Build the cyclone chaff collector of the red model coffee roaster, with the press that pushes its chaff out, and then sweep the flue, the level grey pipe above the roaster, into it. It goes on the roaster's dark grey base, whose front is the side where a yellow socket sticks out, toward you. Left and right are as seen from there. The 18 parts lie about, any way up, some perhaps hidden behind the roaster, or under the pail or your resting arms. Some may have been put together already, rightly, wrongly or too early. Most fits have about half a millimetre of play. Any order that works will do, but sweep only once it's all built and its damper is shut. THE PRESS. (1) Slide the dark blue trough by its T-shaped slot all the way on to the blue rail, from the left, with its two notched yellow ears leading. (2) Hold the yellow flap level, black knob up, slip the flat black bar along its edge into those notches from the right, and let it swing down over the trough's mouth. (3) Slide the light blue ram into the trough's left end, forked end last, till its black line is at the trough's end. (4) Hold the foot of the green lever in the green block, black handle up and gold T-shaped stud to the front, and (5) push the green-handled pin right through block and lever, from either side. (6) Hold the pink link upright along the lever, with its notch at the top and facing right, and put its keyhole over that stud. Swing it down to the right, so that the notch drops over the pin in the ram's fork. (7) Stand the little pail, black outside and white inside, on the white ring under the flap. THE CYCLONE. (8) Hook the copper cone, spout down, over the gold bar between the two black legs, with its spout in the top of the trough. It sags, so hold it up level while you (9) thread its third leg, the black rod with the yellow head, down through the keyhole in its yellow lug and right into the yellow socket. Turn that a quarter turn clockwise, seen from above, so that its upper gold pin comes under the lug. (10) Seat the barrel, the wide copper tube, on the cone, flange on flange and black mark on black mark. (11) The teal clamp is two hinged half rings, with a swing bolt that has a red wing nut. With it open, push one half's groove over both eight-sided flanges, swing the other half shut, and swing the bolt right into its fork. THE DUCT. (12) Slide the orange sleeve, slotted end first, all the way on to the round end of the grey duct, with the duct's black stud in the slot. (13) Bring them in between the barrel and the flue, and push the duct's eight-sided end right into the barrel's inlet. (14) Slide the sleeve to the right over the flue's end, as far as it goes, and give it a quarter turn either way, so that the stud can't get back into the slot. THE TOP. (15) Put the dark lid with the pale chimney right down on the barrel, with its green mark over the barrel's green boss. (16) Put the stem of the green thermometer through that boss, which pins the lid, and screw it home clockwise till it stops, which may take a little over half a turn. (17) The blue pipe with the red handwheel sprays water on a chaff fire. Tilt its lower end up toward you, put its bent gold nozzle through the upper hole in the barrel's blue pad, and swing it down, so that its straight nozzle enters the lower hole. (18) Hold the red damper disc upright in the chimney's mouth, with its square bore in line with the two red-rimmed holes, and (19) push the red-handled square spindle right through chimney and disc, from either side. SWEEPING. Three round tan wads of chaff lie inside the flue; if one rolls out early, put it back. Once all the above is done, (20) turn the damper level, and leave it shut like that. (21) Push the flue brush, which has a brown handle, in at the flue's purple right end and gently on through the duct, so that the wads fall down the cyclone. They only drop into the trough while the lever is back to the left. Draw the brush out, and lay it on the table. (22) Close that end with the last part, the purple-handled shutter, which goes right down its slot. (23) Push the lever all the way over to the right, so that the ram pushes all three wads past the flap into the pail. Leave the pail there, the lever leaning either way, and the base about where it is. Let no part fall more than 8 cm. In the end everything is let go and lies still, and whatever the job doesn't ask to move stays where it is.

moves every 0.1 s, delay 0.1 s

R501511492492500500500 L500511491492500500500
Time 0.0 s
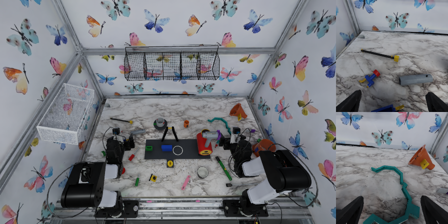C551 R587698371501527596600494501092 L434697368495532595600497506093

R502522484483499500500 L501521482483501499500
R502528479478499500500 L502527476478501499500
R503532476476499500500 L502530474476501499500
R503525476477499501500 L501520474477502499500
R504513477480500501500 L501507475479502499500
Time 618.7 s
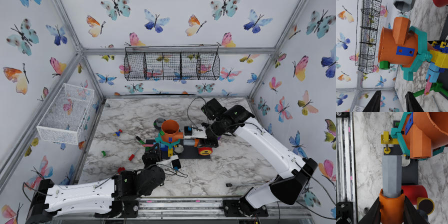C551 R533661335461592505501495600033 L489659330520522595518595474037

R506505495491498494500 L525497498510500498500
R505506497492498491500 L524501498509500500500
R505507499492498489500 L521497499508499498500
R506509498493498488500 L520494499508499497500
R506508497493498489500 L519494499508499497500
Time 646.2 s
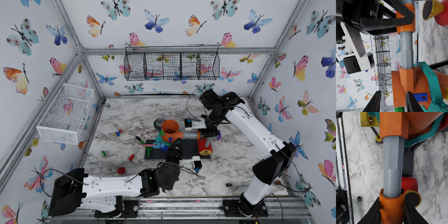C551 R538664347473596499498500600033 L511654335530509595493599493037

L483469508497499490500
L486471505498500490500
L487469507498499489500
L488470509498499490500
L487465512498498489500
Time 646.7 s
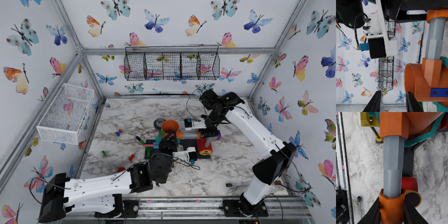C551 R538664347473596499498500600033 L505642339528508596506599490037

L490472508499499491500
L492471508498498491500
L493471509498498492500
L493464513498497491500
L496476510498498494500
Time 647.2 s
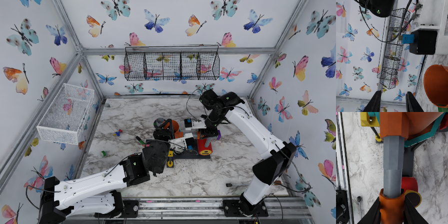C551 R538664347473596499498500600033 L501628344526505597519598490037

L498484517497496497500
L499489524496494499500
L497484533496492498500
L498488523497495498500
L497493525496495498500
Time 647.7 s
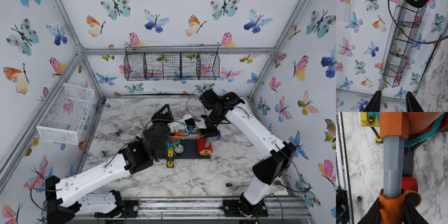C551 R538664347473596499498500600033 L499617353517505598527596490037

L497497530495494499500
L496497540494492499500
L498501528495495500500
L496508527494495501500
L494511530493495501500
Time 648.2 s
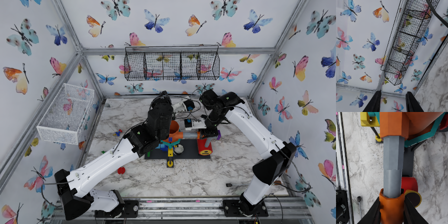C551 R538664347473596499498500600033 L497614366508509599530595489037

L491511539493492501500
L494512529494495501500
L494518526493496501500
L491520527492496502500
L487521535491493501500
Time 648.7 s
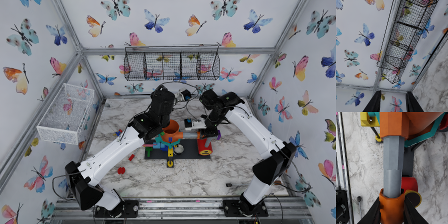C551 R538664347473596499498500600033 L492617380498517598531594484037

L491519527493495502500
L492526523491496502500
L490529522490497502500
L485530528489496502500
L488526522490496502500
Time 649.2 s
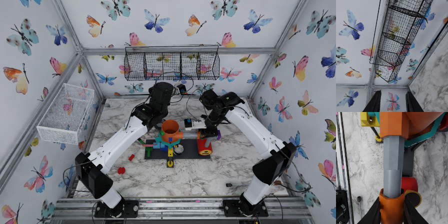C551 R538664347473596499498500600033 L487624390492526596531592477037

L489531518489497502500
L489535515487498502500
L485539518486498502500
L480543519484497502500
L480546517483497502500
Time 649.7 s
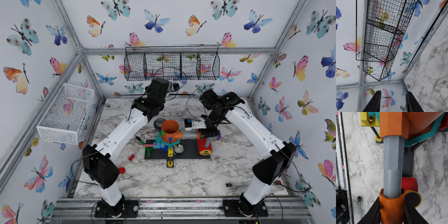C551 R538664347473596499498500600033 L480635399486539591531589466037

L481546514483498502500
L480546510483498501500
L479546508482497500500
L478546507482497500500
L486534504487498500500
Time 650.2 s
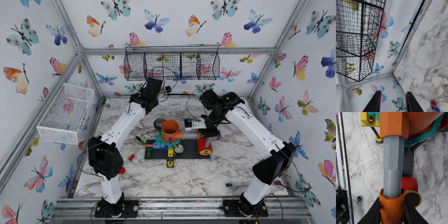C551 R538664347473596499498500600033 L470650405481556580532581451037

L485536500486498499500
L483538499485497499500
L477543501483496498500
L482536500486497499500
L482537497485497499500
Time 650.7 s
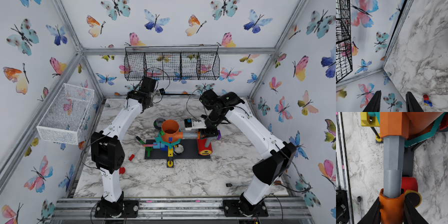C551 R538664347473596499498500600033 L462662406479569569536571440037

L482537494484496498500
L478540494483495497500
L472545492481493496500
L470548488479493496500
L474545487480494495500
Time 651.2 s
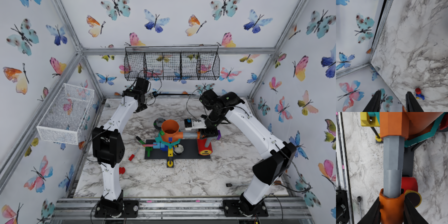C551 R538664347473596499498500600033 L452673406477581555544559432037

L476543484480494495500
L476543481479493494500
L480538482481494494500
L479538478480493493500
L478539475479492492500
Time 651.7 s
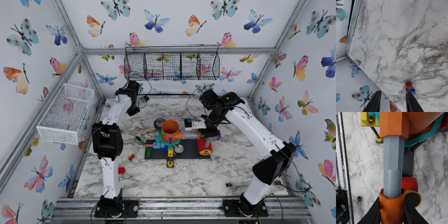C551 R538664347473596499498500600033 L439687402479592533556539427037

L482535476481493493500
L480536475481491493500
L480535474481491492500
L485529477483493493500
L485527478484493493500
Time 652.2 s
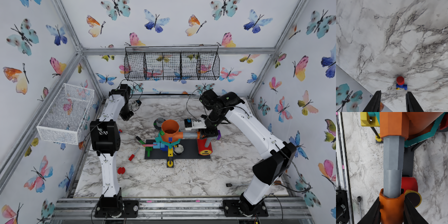C551 R538664347473596499498500600033 L429698397485598514568521430037

L488525478485493494500
L490523479486494494500
L491522479487495494500
L495518482489496496500
L497516484490497496500
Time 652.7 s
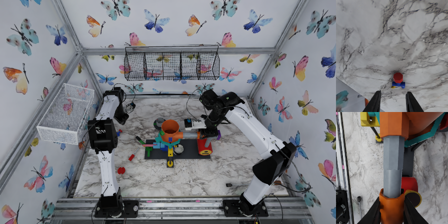C551 R538664347473596499498500600033 L424703393490599505574511434037

L499515485490498497500
L498515485490498496500
L497515484490497497500
L496515483490497497500
L497515483490497497500
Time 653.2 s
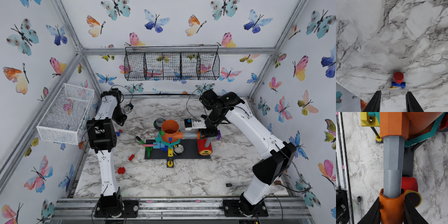C551 R538664347473596499498500600033 L422705392493600501577507437037

L499514485491498497500
L501512486492499497500
L502510488493500498500
L503510488493500498500
L503510488493500498500
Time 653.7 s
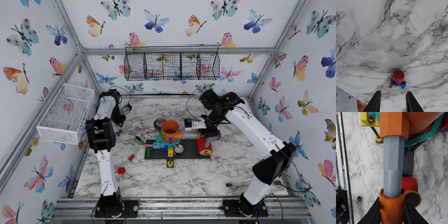C551 R538664347473596499498500600033 L420706391494600499579504439037

L503510488493500498500
L502509489493500499500
L501507491495500499500
L501503495497500500500
L501500498
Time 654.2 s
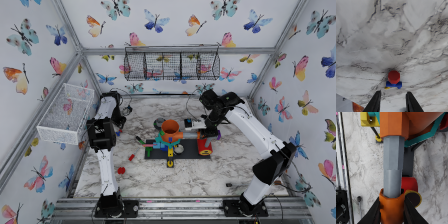C551 R538664347473596499498500600033 L421708388496600494579500439037

hold
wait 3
R499500503503500499500
R499499507507500499500
R499499510510501498500
R499498514512501498500
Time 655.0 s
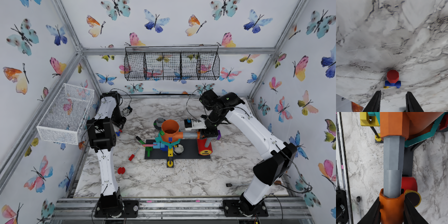C551 R538665347473596501497498600033 L421708388496600493579499439037

R499498514511502498500
R498497513511502500500
R497496512513501501500
R497496512514501501500
R497496512515502501500
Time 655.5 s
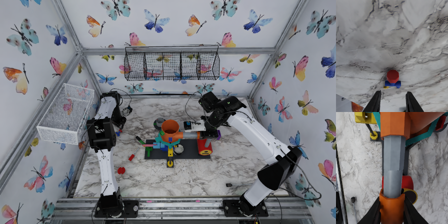C551 R538665347475596511497487599033 L421708388496600493579499439037

R497495512515502501500
R498495512515502501500
R498495512515502501500
R498494512515502502500
R497494512515502502500
